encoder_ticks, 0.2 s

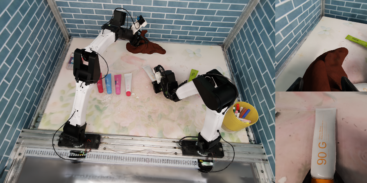R joints 32 110 42 30 2 1, 380 -73 13, 68 38 -63, 50 -87 1, 28. L joints -16 140 131 -31 47 30, 558 11 194, 29 -85 -44, -94 -34 2, 55. Camera -180 18 830, 51 2 -86, 6 -100 2
2407,3297,2520,2387,2075,2055,28,1864,3642,3538,1696,2583,2390,55

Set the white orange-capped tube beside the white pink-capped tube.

2400,3305,2532,2378,2067,2053,10,1864,3642,3538,1696,2583,2390,32
